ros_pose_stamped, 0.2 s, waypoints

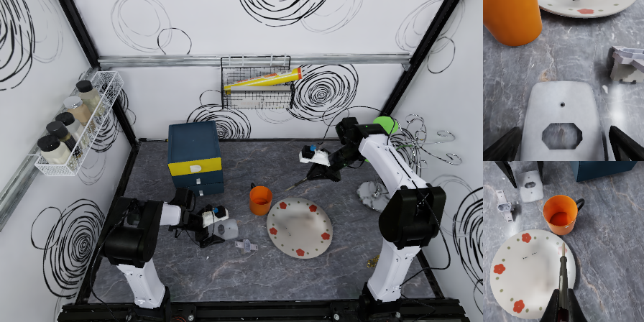R 381 -173 208, 4 59 -80, 100 -8 -1, 9. L 282 143 20, 10 -75 -66, -99 -15 2, 92. Camera -119 74 886, 64 -1 -77, -1 -100 1
right_pose: {position: {x: 0.3812, y: -0.1725, z: 0.2080}, orientation: {x: -0.698, y: -0.644, z: -0.226, w: 0.217}}
right_gripper: {position: 0.0091}
left_pose: {position: {x: 0.2821, y: 0.1430, z: 0.0196}, orientation: {x: 0.693, y: -0.591, z: 0.308, w: 0.276}}
left_gripper: {position: 0.0920}

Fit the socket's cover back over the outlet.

right_pose: {position: {x: 0.3810, y: -0.1723, z: 0.2081}, orientation: {x: -0.697, y: -0.644, z: -0.227, w: 0.217}}
right_gripper: {position: 0.0000}
left_pose: {position: {x: 0.2849, y: 0.1409, z: 0.0169}, orientation: {x: 0.687, y: -0.591, z: 0.321, w: 0.277}}
left_gripper: {position: 0.0924}
